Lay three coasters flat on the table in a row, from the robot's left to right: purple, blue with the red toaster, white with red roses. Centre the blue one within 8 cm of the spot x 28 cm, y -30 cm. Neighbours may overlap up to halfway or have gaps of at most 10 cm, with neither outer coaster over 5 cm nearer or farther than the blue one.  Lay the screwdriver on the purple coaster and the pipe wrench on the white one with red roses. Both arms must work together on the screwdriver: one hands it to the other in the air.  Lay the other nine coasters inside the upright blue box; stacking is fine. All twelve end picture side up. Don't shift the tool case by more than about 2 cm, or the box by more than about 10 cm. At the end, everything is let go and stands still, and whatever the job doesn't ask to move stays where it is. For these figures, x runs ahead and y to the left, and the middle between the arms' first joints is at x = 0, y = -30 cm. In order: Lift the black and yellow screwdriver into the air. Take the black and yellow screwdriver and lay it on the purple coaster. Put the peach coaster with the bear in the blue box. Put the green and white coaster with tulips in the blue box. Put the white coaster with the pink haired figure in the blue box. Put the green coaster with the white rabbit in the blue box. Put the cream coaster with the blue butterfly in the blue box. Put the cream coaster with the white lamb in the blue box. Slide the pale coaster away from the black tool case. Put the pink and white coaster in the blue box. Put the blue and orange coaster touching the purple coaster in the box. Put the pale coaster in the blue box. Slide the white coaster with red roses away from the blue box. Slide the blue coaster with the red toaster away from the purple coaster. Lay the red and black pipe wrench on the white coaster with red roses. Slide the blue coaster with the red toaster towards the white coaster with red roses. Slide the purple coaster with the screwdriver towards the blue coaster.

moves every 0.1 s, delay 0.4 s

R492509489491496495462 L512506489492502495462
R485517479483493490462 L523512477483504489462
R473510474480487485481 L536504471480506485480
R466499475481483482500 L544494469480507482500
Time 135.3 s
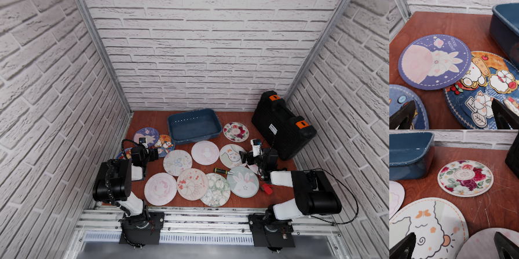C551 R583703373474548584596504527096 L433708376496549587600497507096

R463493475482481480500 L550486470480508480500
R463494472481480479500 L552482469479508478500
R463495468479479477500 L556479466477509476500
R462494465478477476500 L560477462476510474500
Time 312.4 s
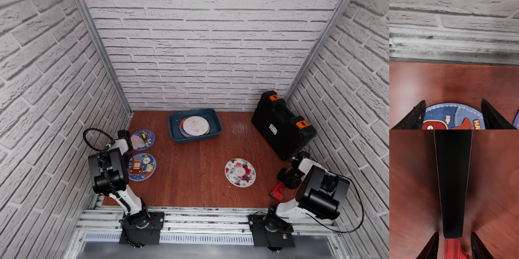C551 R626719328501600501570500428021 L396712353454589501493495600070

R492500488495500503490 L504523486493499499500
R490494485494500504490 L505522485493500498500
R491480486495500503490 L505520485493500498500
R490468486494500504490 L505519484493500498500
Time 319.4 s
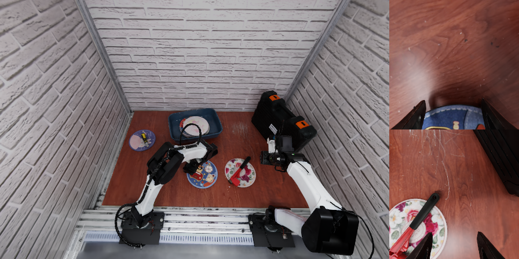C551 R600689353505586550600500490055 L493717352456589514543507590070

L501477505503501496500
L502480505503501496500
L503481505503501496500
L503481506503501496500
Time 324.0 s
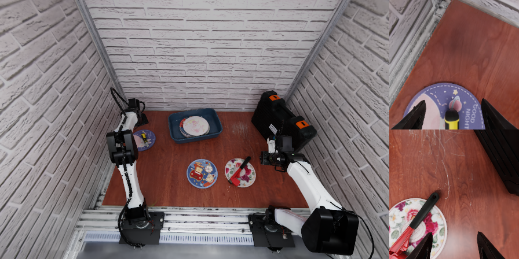C551 R600689352505587550600500490055 L407703422477585548590499544070

L499508510506502502500
L499508509505502501500
L499508508504502501500
L500508508504502501500
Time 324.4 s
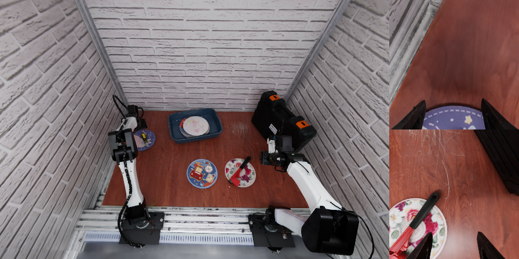C551 R600689352505587550600500490055 L404716424478585547591501541070

L500508507504502501500
L500509506503502501500
L500509506503502501500
L500507506503502501500
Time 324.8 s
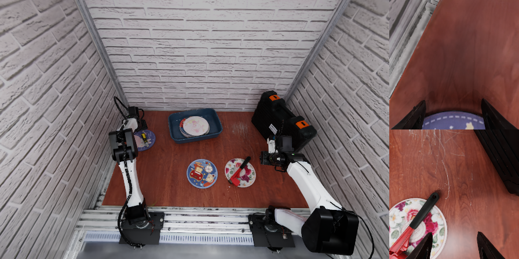C551 R600689352505587550600500490055 L404718424478585548591501541070

L500506505503501500500
L501506504
L501506504
L501506504
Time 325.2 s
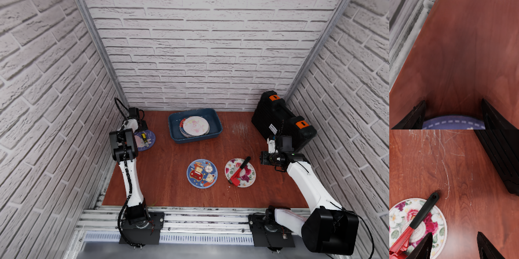C551 R600689352505587550600500490055 L404720425478584549591501540070

L500506503
L501506502
L502506501
L502506499
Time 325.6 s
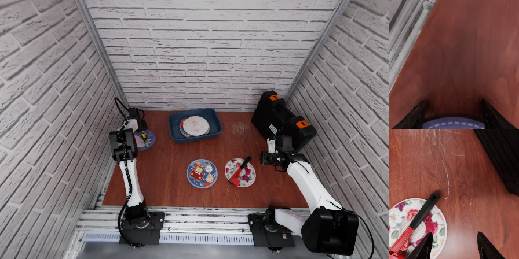C551 R600689352505587550600500490055 L404720425478584549592500540070

L502506498
L501506497
L502506497
L502506496
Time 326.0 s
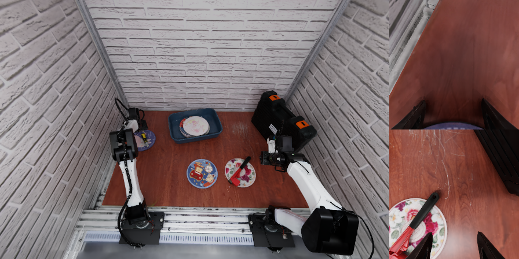C551 R600689352505587550600500490055 L404720427477582552592500540070

L502506497
L505513486494501498500
L508521474490501497500
L509520470490500497500
L510518466490498497500
L511517459489495496500
L510517455488492496500
